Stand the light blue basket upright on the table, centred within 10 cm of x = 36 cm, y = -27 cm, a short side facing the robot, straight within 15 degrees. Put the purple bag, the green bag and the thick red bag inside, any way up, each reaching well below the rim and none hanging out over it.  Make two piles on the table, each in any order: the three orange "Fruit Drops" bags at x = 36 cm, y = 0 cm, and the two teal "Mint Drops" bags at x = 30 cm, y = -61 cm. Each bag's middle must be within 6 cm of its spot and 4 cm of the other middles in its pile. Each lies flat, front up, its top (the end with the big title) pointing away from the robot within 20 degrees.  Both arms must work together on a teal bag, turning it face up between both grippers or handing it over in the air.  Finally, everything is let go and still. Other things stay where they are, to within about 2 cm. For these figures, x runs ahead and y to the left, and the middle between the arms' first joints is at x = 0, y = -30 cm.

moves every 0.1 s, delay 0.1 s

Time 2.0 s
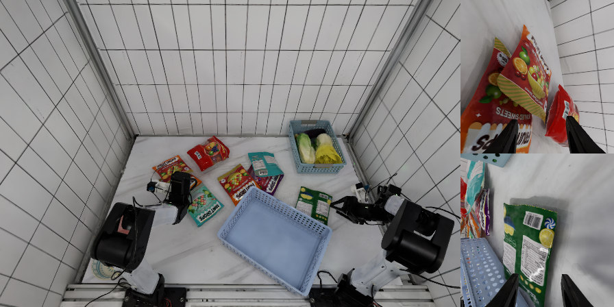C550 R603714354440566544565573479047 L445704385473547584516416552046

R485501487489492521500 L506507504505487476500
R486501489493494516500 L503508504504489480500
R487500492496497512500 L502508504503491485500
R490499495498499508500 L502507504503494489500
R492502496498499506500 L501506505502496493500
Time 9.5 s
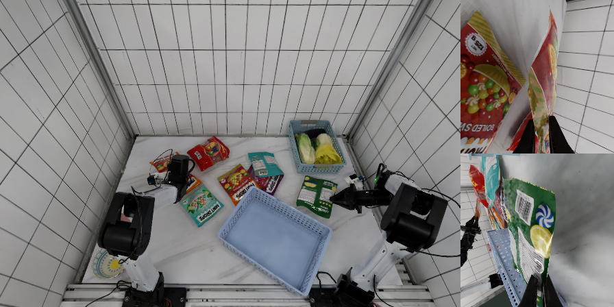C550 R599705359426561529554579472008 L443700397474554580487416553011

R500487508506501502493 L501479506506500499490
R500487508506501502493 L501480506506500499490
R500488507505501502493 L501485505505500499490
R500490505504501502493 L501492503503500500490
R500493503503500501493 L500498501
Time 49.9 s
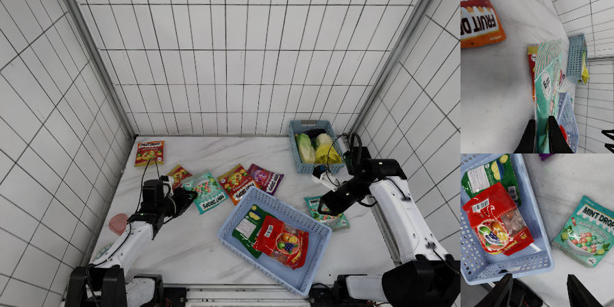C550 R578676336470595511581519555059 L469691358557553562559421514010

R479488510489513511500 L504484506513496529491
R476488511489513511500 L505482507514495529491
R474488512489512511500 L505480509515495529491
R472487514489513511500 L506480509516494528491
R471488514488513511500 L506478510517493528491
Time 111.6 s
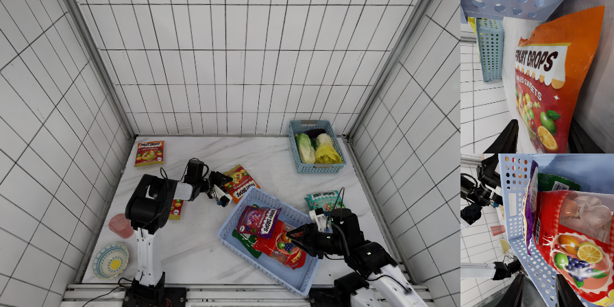C550 R549693317428559537553580473036 L500717386580547537463588469046

L500499500500500500460
L500498500500500500474
L499501498498500501488
L496494501499500500488
L493487505499500500488
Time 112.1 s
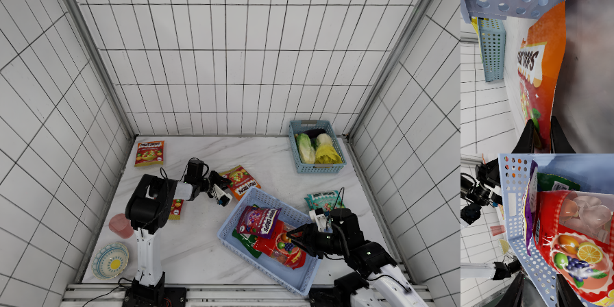C550 R549693317428559537553580473036 L500716387580546537463588469012

L485480511
L480472517
L478460519
L481450516
L492455506504503498490
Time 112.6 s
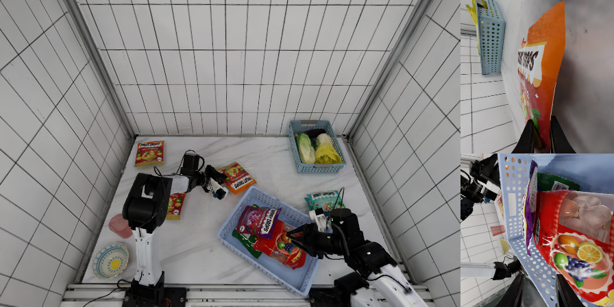C550 R549693317428559537553580473036 L493712393578551537462585463012

L500461501505504497490
L503470498506505497490
L504476499506504497490
L504474501507504497490
L504473502508504496490
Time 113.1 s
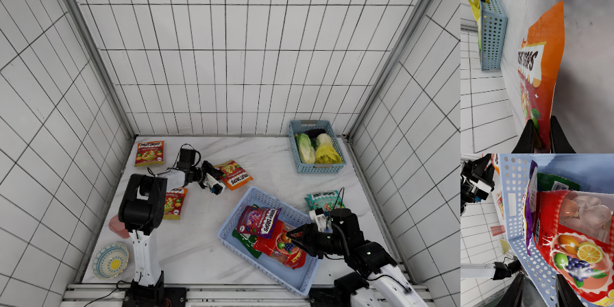C550 R549693317428559537553580473036 L492709393577552536462584461012

L504474503508504496490
L504478503507503497490
L503487503505502498490
L501496502
hold
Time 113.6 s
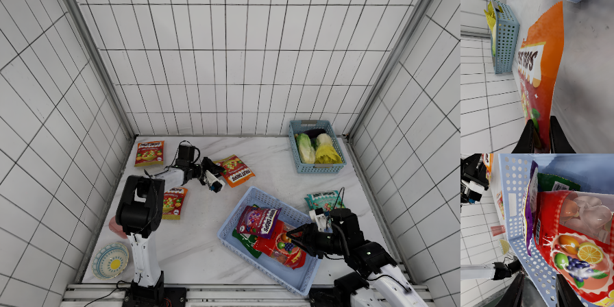C550 R549693317428559537553581473036 L494702393581547536463588468012

L499502501
L500503501
L500503500
L499503500
L499504500
L499504500
L500503500
L499504500
L499504500
L498499500499491501490
L497495499499483502490
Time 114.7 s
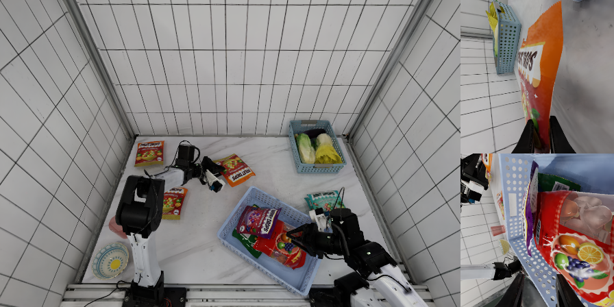C550 R549693317428559537553581473036 L493702394580546537464588469012

L493491499499476502490
L493483500500473502490
L489479504502470501490
L485481505502468501490
L480485502501467501490
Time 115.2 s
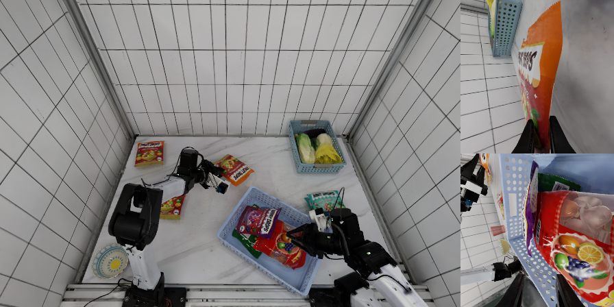C550 R549693317428559537553581473036 L492699390566550556470586458012

L478486501501467501490
L475486500502467502490
L473485500503466502490
L471486498503466502490
L469488497503466501490
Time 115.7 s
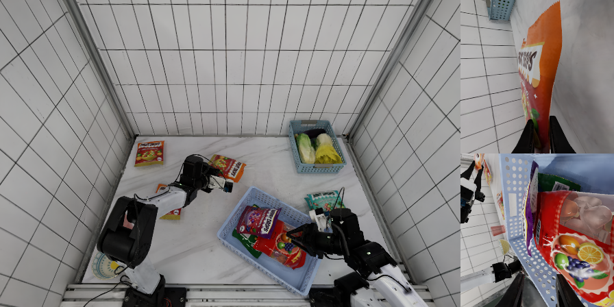C550 R549693317428559537553581473036 L487695387539553575484585449012

L466490495503465501490
L464491493502465502490
L463493490502465502490
L462494488502465502490
L460496487501465503490
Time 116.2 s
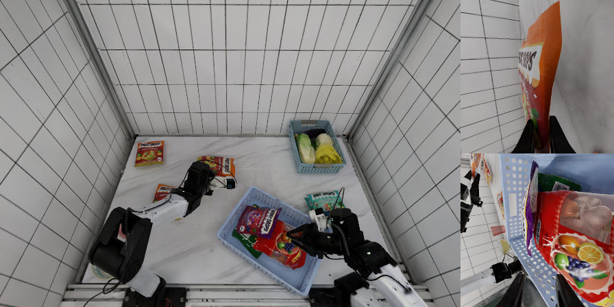C550 R549693317428559537553581473036 L480693383514552584498585448012

L459497486501464503490
L459498485501464503490
L459497484502464503490
L460494484503464503490
L461491485505464504490
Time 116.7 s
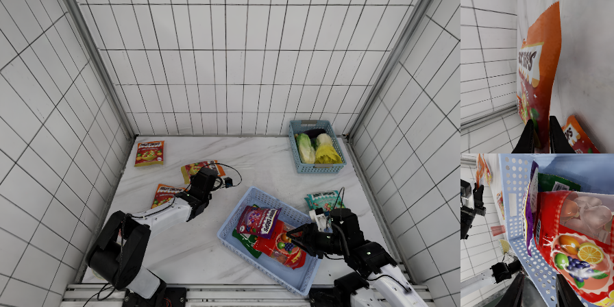C550 R549693317428559537553581473036 L470696378483555582513583447012

L463489486505465504490
L464493486505465505490
L464499485503465506490
L464504482502465508490
L465504481502465508490
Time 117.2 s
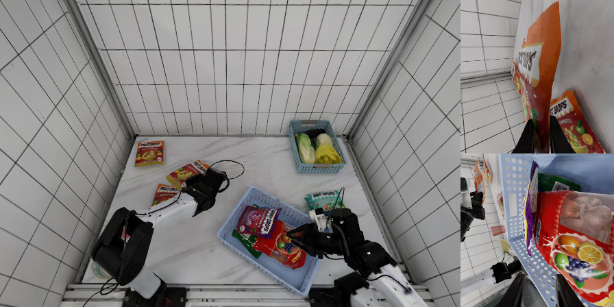C550 R549693317428559537553581473036 L463694374456554572532584456012

L466503480502465509490
L468502481502466510490
L469502480502467512490
L470502480501468513490
L471501479501469514490
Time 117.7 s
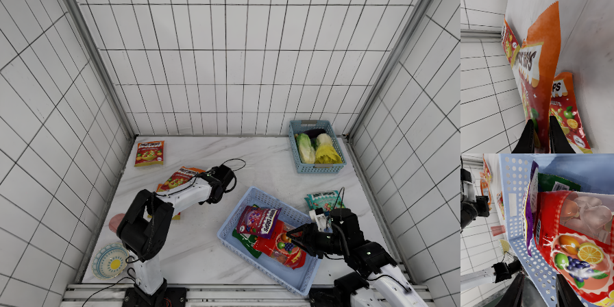C550 R549693317428559537553581473036 L458699372433556549547583469012

L473499481500470515490
L475498482500471515490
L478501484499480515490
L479503484497488514490
L481503485496495513490
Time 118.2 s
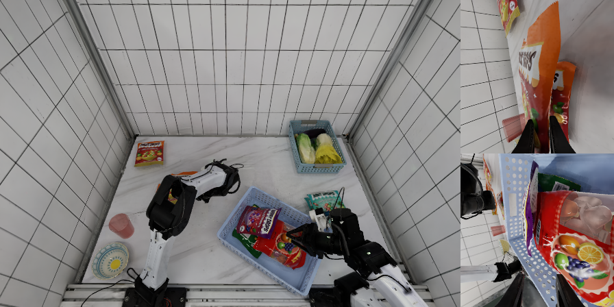C550 R549693317428559537553581473036 L455705370420553527552584488012

L484501489496498512490
L485503491495500512490
L485505491494501512490
L485507492494501512490
L486507493494502512490
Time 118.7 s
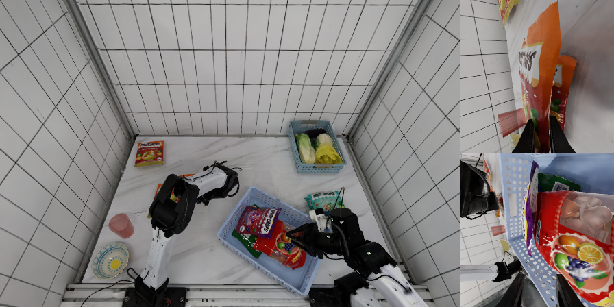C550 R549693317428559537553581473036 L455708369419553525553585490012

L486507494495502512490
L486505494494502512490
L486504494494502512490
L487503494494501511490
L487503493494501511490
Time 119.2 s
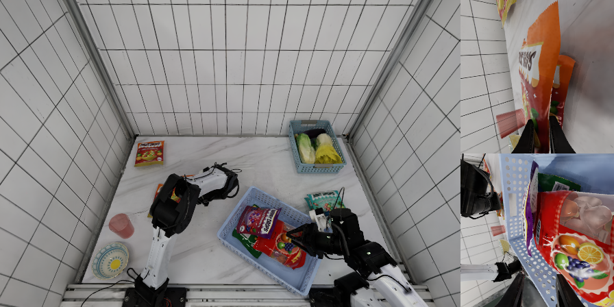C550 R549693317428559537553581473036 L455708369419552525552585490012

L487503493494501511490
L487502493494501511490
L488502493494501509490
L491501493495501506490
L493499495496500504490
L496499496497500502490
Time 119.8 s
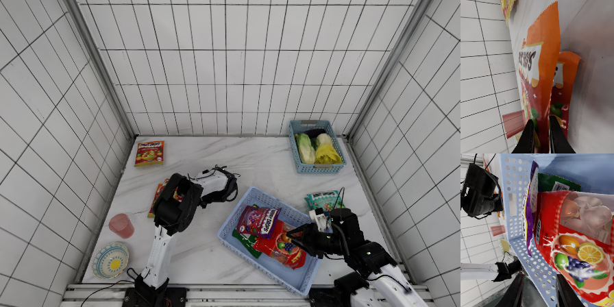C550 R549693317428559537553581473036 L452709368415546525544589487012

L499498498
L501498499
L501498500
L501498500
L502498501
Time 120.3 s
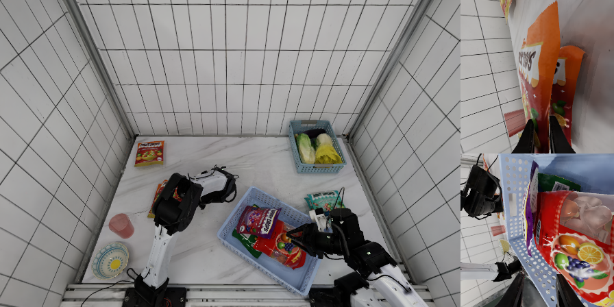C550 R549693317428559537553581473036 L451709367414545523543589485012

L502498501
L501498501
L502499501
L501499501
L501499501
L501499501501500500525
L502499501501500500525
L509501499500500496519
L515503497499500492500
L525501495498499488500
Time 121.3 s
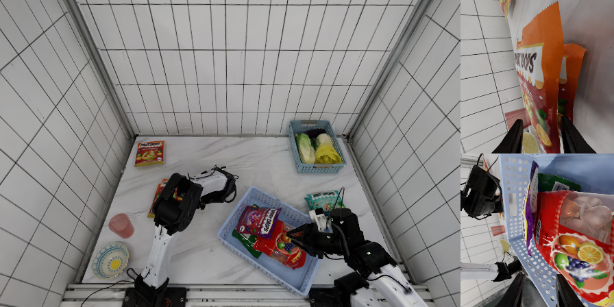C550 R549693317428559537553581473036 L451710366414547522544588484036

L533496494498500485500
L530479495501499487500
L522465495502498490500
L511464497507493487500
L503468499513489483500
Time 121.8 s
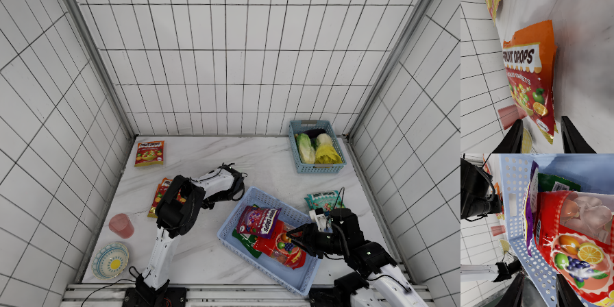C550 R549693317428559537553581473036 L461705365421557522554582482036

L497478501516487481500
L494484505518486479500
L490491509519485478500
L490494513520485478500
L490495517521485477500
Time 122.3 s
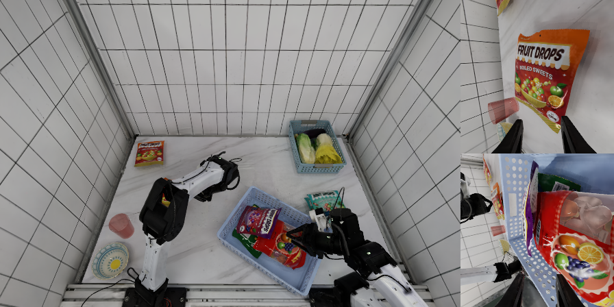C550 R549693317428559537553581473036 L456698366431570520572569507036

L491496520522486477500
L489496523522486476500
L488496526523486476500
L487496529524487476500
L486497531524487477500
